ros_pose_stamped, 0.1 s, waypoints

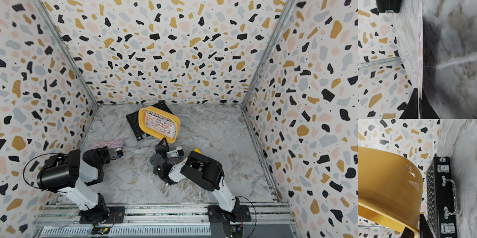R 343 17 133, 99 -10 -3, -3 -1 -100, 6. L 349 381 36, 91 12 -40, -40 -6 -92, 4. Camera -123 -52 880, 64 -1 -77, -1 -100 1
right_pose: {position: {x: 0.3430, y: 0.0171, z: 0.1326}, orientation: {x: -0.486, y: 0.527, z: -0.519, w: 0.465}}
right_gripper: {position: 0.0059}
left_pose: {position: {x: 0.3489, y: 0.3814, z: 0.0361}, orientation: {x: -0.631, y: 0.550, z: -0.360, w: 0.412}}
left_gripper: {position: 0.0041}

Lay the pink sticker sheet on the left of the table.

right_pose: {position: {x: 0.3431, y: 0.0173, z: 0.1327}, orientation: {x: -0.490, y: 0.527, z: -0.518, w: 0.463}}
right_gripper: {position: 0.0000}
left_pose: {position: {x: 0.3484, y: 0.3800, z: 0.0308}, orientation: {x: -0.624, y: 0.554, z: -0.367, w: 0.411}}
left_gripper: {position: 0.0000}
